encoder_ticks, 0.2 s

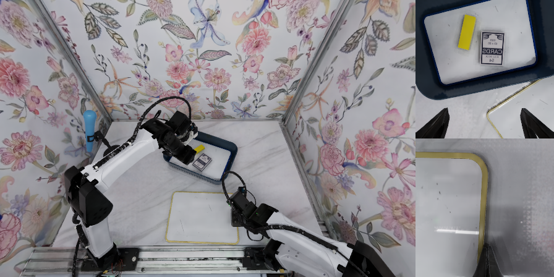R joints 43 58 22 -37 10 42, 151 -197 15, 32 8 -94, 2 -100 -8, 0. L joints -37 111 108 -67 1 0, 355 38 184, 27 -20 -94, -60 -80 0, 82. Camera -62 -58 794, 64 -1 -77, -1 -100 0
2542,2709,2297,1630,2157,2521,0,1624,3316,3281,1282,2056,2045,82

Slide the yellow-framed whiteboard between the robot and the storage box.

2598,2759,2329,1650,2189,2598,0,1624,3316,3281,1282,2056,2045,82
